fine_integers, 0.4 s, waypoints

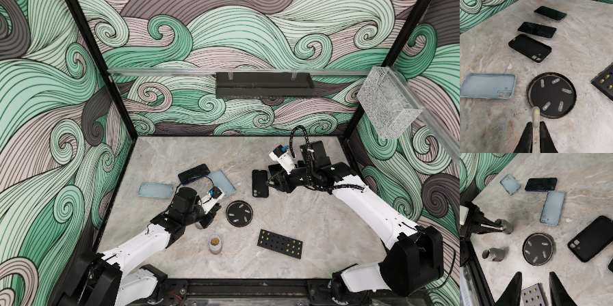R 308 -84 229, 28 71 -65, 71 -61 -35, 29. L 262 106 124, 53 -65 -55, -80 -60 -6, 10. Camera -135 62 908, 64 0 -77, 0 -100 0
30763,-8387,22948,-22487,-8343,-7372,2902,26240,10635,12428,22004,-11442,12200,950

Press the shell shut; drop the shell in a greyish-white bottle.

31278,-9216,23539,-22524,-8097,-7722,2988,24520,16347,11153,23324,-13217,8656,668
